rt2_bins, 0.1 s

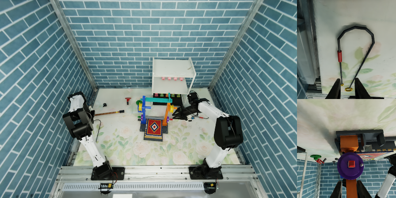R 344 -137 117, 4 73 -69, -100 8 2, 25. L 321 481 71, -22 -5 -97, 23 -97 0, 24. Camera -122 58 892, 63 -1 -78, -1 -100 0

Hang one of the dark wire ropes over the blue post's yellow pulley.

0 128 128 128 128 127 128 186 128 128 128 127 128 128 191
